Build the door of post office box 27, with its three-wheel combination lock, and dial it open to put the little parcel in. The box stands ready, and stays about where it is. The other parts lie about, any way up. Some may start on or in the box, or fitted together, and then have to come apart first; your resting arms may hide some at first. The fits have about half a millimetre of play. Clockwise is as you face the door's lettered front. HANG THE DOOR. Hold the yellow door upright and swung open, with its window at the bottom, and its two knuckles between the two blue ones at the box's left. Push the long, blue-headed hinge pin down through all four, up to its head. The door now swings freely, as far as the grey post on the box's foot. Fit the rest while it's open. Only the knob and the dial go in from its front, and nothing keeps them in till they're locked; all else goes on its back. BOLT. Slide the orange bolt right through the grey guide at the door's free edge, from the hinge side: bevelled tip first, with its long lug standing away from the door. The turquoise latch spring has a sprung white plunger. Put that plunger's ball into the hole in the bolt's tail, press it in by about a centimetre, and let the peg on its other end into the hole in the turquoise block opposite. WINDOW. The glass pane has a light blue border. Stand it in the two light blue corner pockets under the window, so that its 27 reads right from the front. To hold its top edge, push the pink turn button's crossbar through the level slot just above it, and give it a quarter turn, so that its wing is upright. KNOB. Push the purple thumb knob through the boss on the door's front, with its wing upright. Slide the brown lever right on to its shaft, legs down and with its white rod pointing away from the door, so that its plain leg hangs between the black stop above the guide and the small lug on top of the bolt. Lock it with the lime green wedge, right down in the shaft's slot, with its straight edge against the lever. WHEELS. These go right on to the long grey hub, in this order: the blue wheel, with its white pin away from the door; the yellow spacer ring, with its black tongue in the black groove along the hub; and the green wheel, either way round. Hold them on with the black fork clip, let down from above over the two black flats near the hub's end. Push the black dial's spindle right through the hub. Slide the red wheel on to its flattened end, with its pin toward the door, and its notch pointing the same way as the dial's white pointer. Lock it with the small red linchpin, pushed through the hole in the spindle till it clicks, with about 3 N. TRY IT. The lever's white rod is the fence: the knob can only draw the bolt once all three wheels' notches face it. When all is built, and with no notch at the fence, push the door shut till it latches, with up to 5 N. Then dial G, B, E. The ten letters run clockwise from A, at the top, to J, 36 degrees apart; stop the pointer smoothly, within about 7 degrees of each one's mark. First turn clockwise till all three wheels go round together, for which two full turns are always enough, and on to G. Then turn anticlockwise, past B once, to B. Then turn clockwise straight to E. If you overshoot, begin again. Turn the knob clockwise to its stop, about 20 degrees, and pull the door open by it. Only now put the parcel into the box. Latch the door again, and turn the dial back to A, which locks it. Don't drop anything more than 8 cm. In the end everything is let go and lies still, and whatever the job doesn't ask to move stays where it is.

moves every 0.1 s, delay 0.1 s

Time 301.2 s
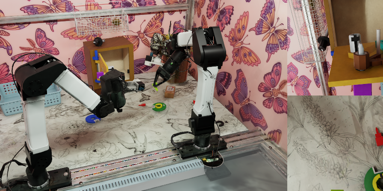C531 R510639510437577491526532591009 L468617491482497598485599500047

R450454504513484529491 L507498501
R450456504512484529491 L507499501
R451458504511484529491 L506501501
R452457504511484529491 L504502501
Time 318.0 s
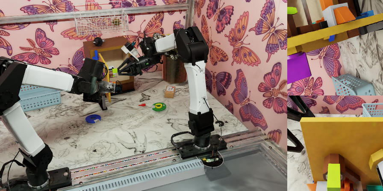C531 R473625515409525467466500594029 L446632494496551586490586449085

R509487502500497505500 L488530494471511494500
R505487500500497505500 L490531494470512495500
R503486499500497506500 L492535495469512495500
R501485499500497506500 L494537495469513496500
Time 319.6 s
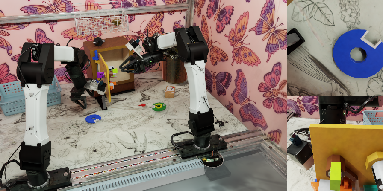C531 R475622515409520465464499593029 L437657501521597512477517404085

L500515482482504496500
L501513483482504495500
L502513487482503495500
L501513487483503495500
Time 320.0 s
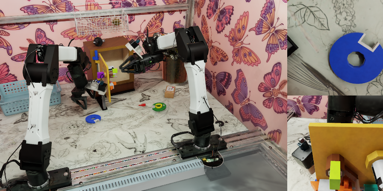C531 R475622515409520465464499593029 L438660502523597501474507404085

L501513484483503496500
L501511483484503496500
L501509484486502496500
L500508483488501496500
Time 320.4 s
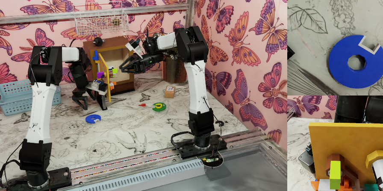C531 R475622515409520465464499593029 L438662503524597493471500404085

L499507483489500497500
L499506484490500497500
L500506485491500497500
L500506486491500497500
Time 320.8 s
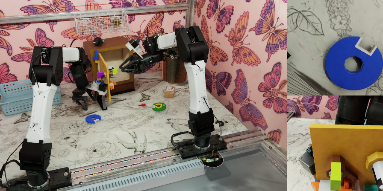C531 R475622515409520465464499593029 L438662502524596490471498404085

L500506488492500498500
L500504491494500498500
L500501495
L500499498
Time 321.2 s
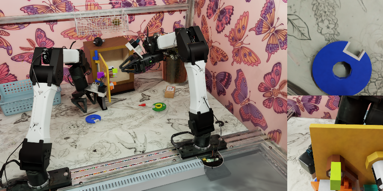C531 R475622515409521465464499593029 L438664499526595484471492405085

hold
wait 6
L502502500
L504506499
L506513498
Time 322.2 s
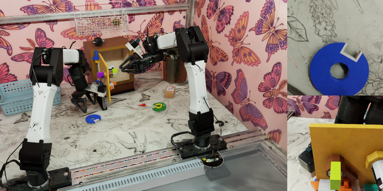C531 R475622515409521465464499593029 L438664498527595483471491405085

L507520495
L505516496
L507515497501500501500
L508514499
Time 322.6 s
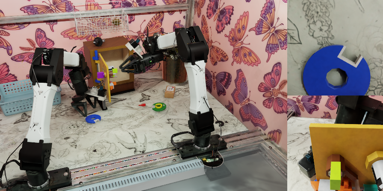C531 R475622515409521465464499593029 L438669497527595483471491405085

L509515497
L508514497
L506513497
L506512497
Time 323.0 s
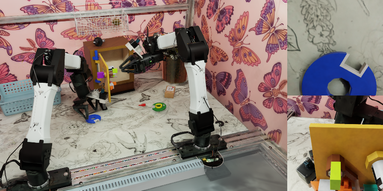C531 R475622515409521465464499593029 L439672497527595483471492405085

L506513496
L506510497
L506510497
L505509497
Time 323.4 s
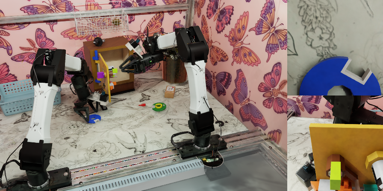C531 R475622515409521465464499593029 L440674497527595484471492405085

L505508496
L504508495
L504507495
L504506495
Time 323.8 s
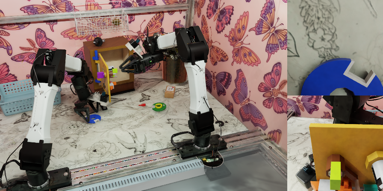C531 R475622515409521465464499593029 L440675497527595485471493405085

L504506495
L503505496
L502503498499500500460
L500502500499500500460
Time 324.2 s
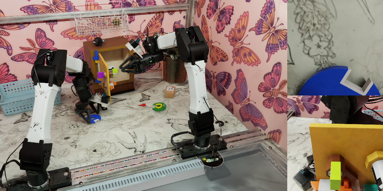C531 R475622515409521465464499593029 L441676496527595484471492405078

L499502500499500500460
L499502500499500500460
L499502500499500500460
hold
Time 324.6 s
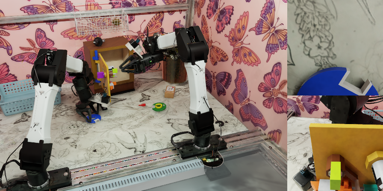C531 R475622515409521465464499593029 L442676496527595484471492405071

hold
hold
hold
hold
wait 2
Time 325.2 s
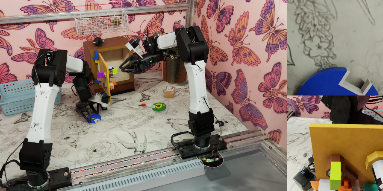C531 R475622515409521465464499593029 L442676496527595483471491405071

hold
R500499497501499499540 L500497500
R501497495502499499540 L500493500
R503491490503499499540 L502484499502501499490
R506486486504499499520 L503474499504502498490
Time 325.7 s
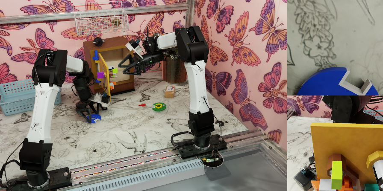C531 R475622515409521465464498593076 L442676496526595483471491405071

R510477478506498499511 L507464497509504494490
R512473471506498498500 L509453496514506491490
R515471463507497497500 L514444496520509488490
R516470458507497496500 L518441500525510485490
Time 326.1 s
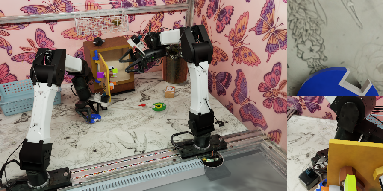C531 R478614509409523466463491592087 L442673494529594484468494405071

R517471458507496495500 L520446503526511485490
R517474460506497495500 L520454503524510485490
R515479466504497495500 L518460504522509487490
R514478468505497495500 L520458503524510486490
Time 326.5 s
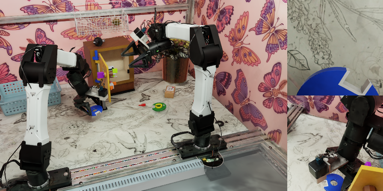C531 R483603496411529465459482590087 L446661492540592499461516409071

R514476468506497495500 L521454502526511485490
R512479472505498496500 L523448501529512483490
R510483477504498497500 L524445502530513482490
R506491486502499497500 L525444502531513482490
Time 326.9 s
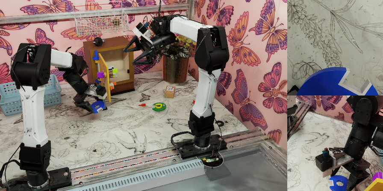C531 R486596489412533465457478587087 L449655490550586509457533416071

R503497494 L525444502531513482490
R501499497 L525444500531513482490
R501499498 L525443499531513482490
R500498498 L525442499532513482490
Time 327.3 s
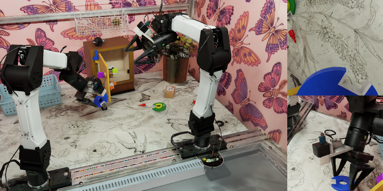C531 R487596487413535465456478587087 L455644489564573522456559432071

R500497498 L525441498532514482490
R500497499 L524440497532514482490
L524439496533514481490
L523439494533514481490
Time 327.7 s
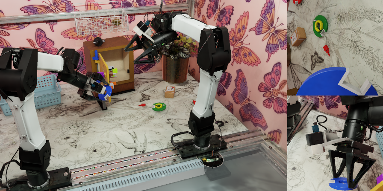C531 R487595486413535465456477587087 L460636489575560528459575448071

L523438493533513481490
L523437492533513482490
L522435491534513482490
L521435490533513481490
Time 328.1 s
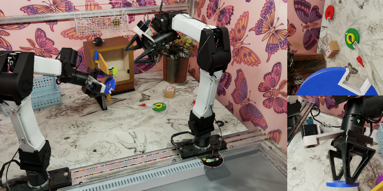C531 R487595486413536465456478587087 L465627488586541531468590470071

L520435489533513481490
L515445490527510485490
L513446489526509486490
L511448488524508487490
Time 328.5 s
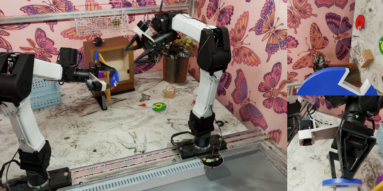C531 R487595486413536465456478587087 L470617487593523528479597492071

L511451487523508488490
L508457488519506490490
L507461488518505491490
L505466488516504492490
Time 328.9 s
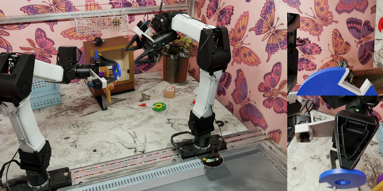C531 R487595486413536465456478587087 L473610486596511525487599506071

L505469488515504493490
L505470489514504493490
L505473490513504494490
L505475490512503494490
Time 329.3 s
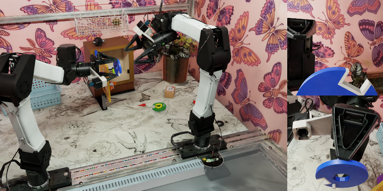C531 R487595486413536465456478587087 L475605485598503522493599515071

L504476490512503494490
L503477490510502495490
L502479491509501496490
L501481492507501497490
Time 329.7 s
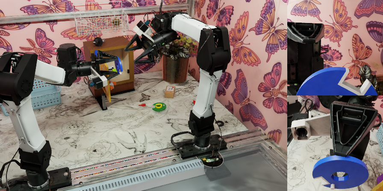C531 R487595486413536465456478587087 L476603484598500520496598519071

L500483492507500497490
L500483493506500497490
L500483493506500497490
L500485494506500498490
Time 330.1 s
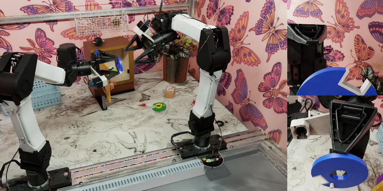C531 R487595486413536465456478587087 L476602484598499519497598521071

L500487494505500498490
L499490495504499499490
L499493497
L499498500
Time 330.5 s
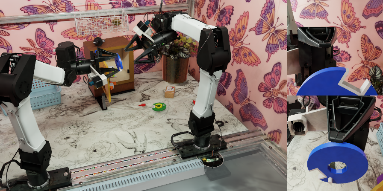C531 R487595486413536465456478587087 L476599482598496518499597525071

hold
L500503502
L500503502
L500503502
L500503502
L500503502
L500503502
L500502501
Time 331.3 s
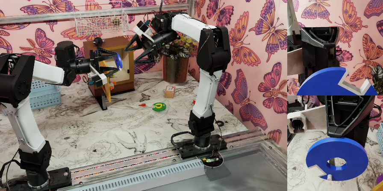C531 R487595486413536465456478587087 L476598482598496519499597526071

L500502501
hold
hold
hold
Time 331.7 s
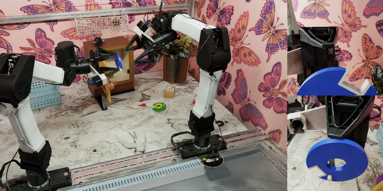C531 R487595486413536465456478587087 L476599482598496519499597526071

R497502498499500500506
R493503496499500500506
R487505493
R484508491499502500500
R486506492
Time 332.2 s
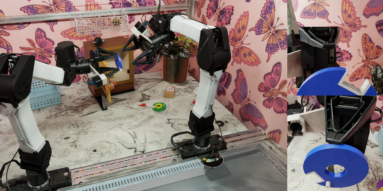C531 R484596485414535463454478586092 L476599482598496519499597526071

R488503495501504500500
R492499500501504501500
R496501501500503500500
hold
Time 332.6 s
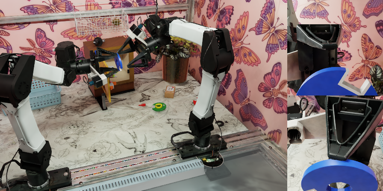C531 R480597483413534464455478587092 L476599482598496519499597525071

R501501499
R500503498
R499503497
R497504496
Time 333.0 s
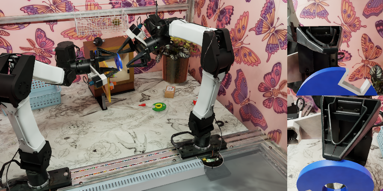C531 R480597483413534465456478587092 L476599482598496519499597525071

R495503496
R495503496
R494503497
R494503497
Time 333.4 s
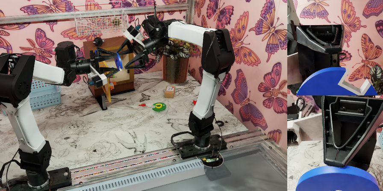C531 R478598482413535465456479587092 L476599482598496519499597525071

R494503497
R495502497
R496501498
R498501499
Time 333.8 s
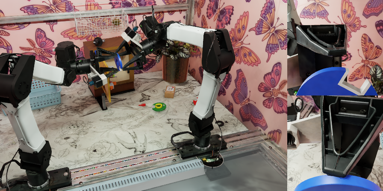C531 R476599481413535464456479587092 L476599482598496519499597525071

hold
hold
hold
R501500498501501500460
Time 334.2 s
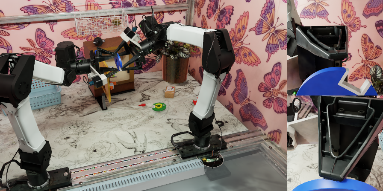C531 R475599482413535465456479587092 L476599482598496519499597525071

R501500498501501500460
R500499499501500500460
R500500500501500500460
R500500500501500500460
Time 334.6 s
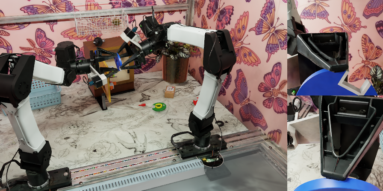C531 R475599481413535466457478588071 L476599482598496518499597525071

R500500500501500500460
hold
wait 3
L500500501500500500514
L500500501500500500512
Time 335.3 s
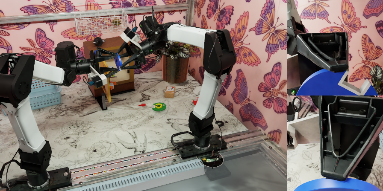C531 R475599481413535466457478588071 L476599482598496518499597526071

L500500501500500500510
hold
hold
hold
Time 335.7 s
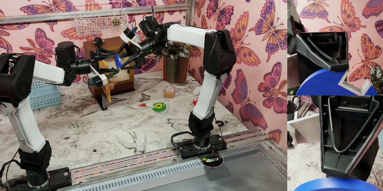C531 R475600481413536467457478588071 L476599482598497519499597525082

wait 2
L497499500
L494499500
L488499498
L482499497
L476500494499499500500
L473501491499498500500
L478502490498495501500
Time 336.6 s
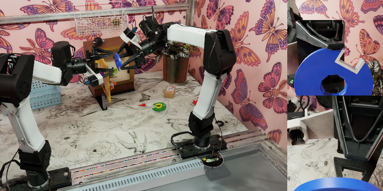C531 R475600481413536467457478588071 L469600484597497522498597525082

L483502493496492502500
L494505498493487504500
L500510504491482505500
R502499502 L501512505492485504500
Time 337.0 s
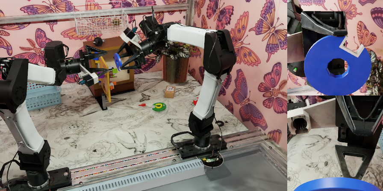C531 R475600481413535466457478588071 L465598483595498530495597522082

R503498504502500501490 L501514503493491504500
R505497507504500502490 L499513502495495503500
R507496511506500503490 L499510499497497502500
R509494515509500505490 L500506497
